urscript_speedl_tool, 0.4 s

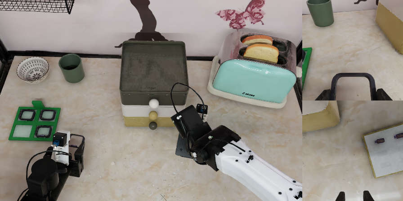R 132 762 328, 1 91 42, 98 7 -17, 23. L -221 788 339, 16 35 92, 98 1 -18, 49. Camera 867, 1 84 54, 100 -2 0

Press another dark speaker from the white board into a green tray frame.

speedl(in_tool([0.020, 0.034, 0.026, 0.04, 0.28, -0.11]), a=5) # right
rq_move(175) # right
speedl(in_tool([0.006, -0.116, 0.007, 0.07, -0.09, -0.07]), a=5) # left
rq_move(162) # left
